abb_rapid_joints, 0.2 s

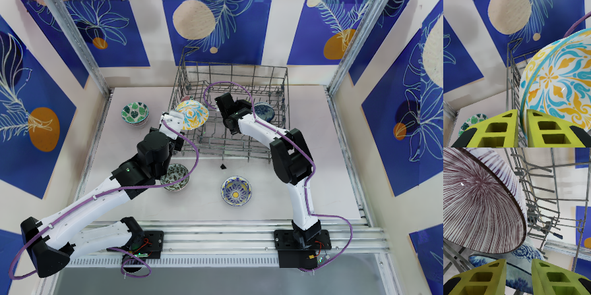R joints 33 123 97 -22 47 -41, 517 -117 143, 77 -37 -53, 41 -35 84, 18. L joints -48 58 53 -6 -41 13, 304 137 348, 98 -10 -15, -15 -93 -33, 4. Camera -160 -20 960, 51 1 -86, -1 -100 -1
T_ROB_R: MoveAbsJ [33.4,123.0,96.5,-22.4,46.6,-41.3], vmax, fine, tool0;
T_ROB_R: g_MoveTo 18.1;
T_ROB_L: MoveAbsJ [-47.5,57.9,53.1,-6.5,-40.9,12.6], vmax, fine, tool0;
T_ROB_L: g_MoveTo 4.0;

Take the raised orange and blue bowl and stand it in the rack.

T_ROB_R: MoveAbsJ [35.1,117.9,99.0,-32.4,44.1,-37.2], vmax, fine, tool0;
T_ROB_R: g_MoveTo 18.3;
T_ROB_L: g_MoveTo 0.2;
